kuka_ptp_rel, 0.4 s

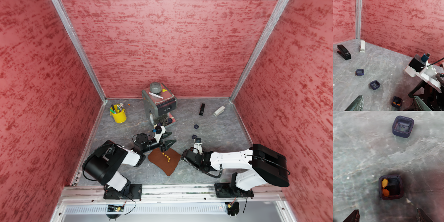R joints 65 85 34 -19 37 61, 206 -106 40, 66 -3 -75, -4 -100 0, 57. L joints -31 88 16 70 37 -10, 247 34 173, 37 -93 -3, -91 -37 18, 53. Camera -139 79 870, 64 -2 -77, -2 -100 1

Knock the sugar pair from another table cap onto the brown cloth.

R: PTP_REL {A1 0.05, A2 0.20, A3 0.14, A4 0.22, A5 0.31, A6 0.03}
R: GRIP(57.5)
L: GRIP(54.0)
